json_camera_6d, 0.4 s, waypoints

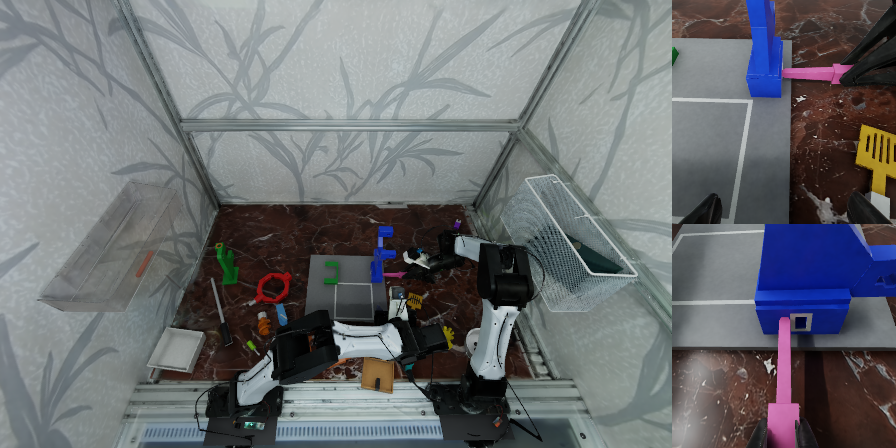R 244 178 972, -82 39 42, 0 -73 68, 16. L 166 260 839, -1 -27 96, 100 -1 1, 70. Camera 894, 0 -64 -77
{"right": {"position": [0.244, 0.178, 0.972], "rotation": [-0.575, -0.558, -0.597, 0.004, -0.732, 0.681], "gripper": 0.016}, "left": {"position": [0.166, 0.260, 0.839], "rotation": [-0.007, -0.962, -0.273, 1.000, -0.010, 0.011], "gripper": 0.070}}

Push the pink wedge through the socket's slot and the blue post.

{"right": {"position": [0.252, 0.171, 0.981], "rotation": [-0.582, -0.551, -0.598, 0.031, -0.750, 0.660], "gripper": 0.000}, "left": {"position": [0.166, 0.260, 0.839], "rotation": [-0.008, -0.962, -0.274, 1.000, -0.011, 0.010], "gripper": 0.070}}
